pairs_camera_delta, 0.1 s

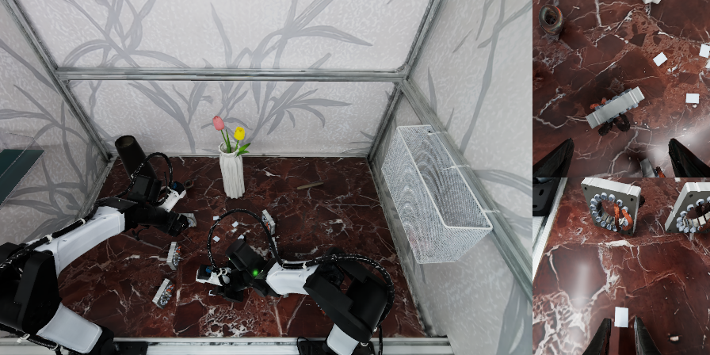R -151 325 803, -75 43 50, -1 -76 65, 24. L -298 137 890, 23 25 94, 87 38 -31, 86. Camera 867, 1 -64 -76

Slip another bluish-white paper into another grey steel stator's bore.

R: rotation rx=+0.0 ry=+0.0 rz=-0.1 grip=+1 | L: position x=+5 y=+21 z=-29 rotation rx=-0.5 ry=+12.1 rz=+12.0 grip=+1
